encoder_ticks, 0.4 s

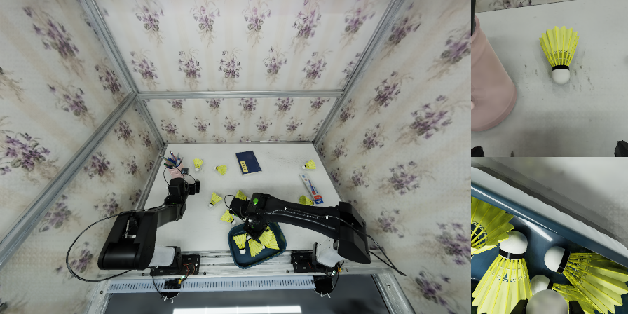R joints 65 99 74 -72 -1 19, 113 -49 89, -5 -10 -99, 73 -69 3, 27. L joints -2 85 24 34 -2 5, 380 300 78, 88 2 -47, -2 -100 -9, 89. Camera -58 53 791, 65 -2 -76, -2 -100 1
2786,3173,2894,1224,2038,2260,27,2024,3020,2318,2433,2021,2100,89

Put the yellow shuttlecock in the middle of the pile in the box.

2789,3163,2830,1309,2031,2262,16,2024,3020,2318,2433,2021,2100,89
